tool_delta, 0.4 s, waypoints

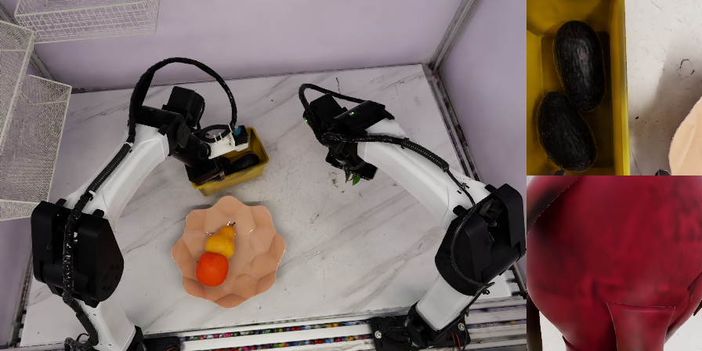R 207 708 401, 37 87 31, 84 -17 -52, 37. L -116 738 405, 34 93 15, 33 3 -94, 47. Camera 869, -1 89 46, 100 1 0

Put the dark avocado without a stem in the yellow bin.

R500500500500500500489 L520505479508521503499
